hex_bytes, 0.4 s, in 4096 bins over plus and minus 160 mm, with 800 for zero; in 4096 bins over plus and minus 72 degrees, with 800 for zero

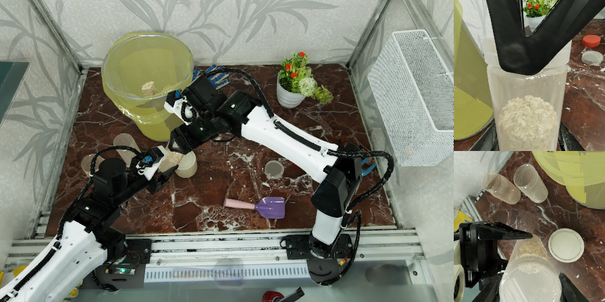R -120 652 367, -64 77 5, 56 43 71, 56. L -162 720 345, 61 36 70, 69 19 -70, 54. Camera 887, 1 89 46, 100 -1 0

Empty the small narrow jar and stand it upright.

800800800800800800D73800800800800800800DA9
